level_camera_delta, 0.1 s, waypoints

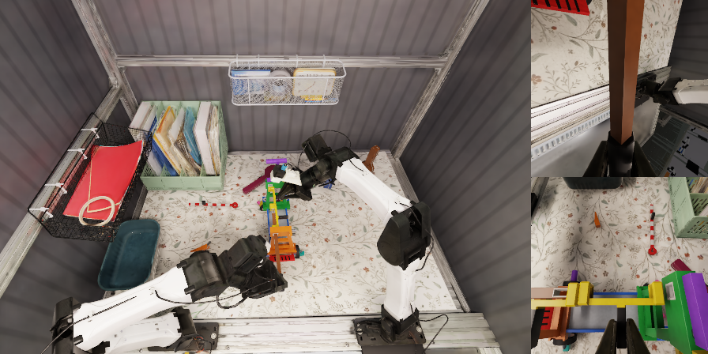R 56 689 477, -71 70 -5, -6 1 100, 7. L 37 697 195, 70 71 4, 71 -70 5, 17. Camera 894, 0 78 63, 100 0 0

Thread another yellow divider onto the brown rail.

R499499502500501501493 L499500497501501499483
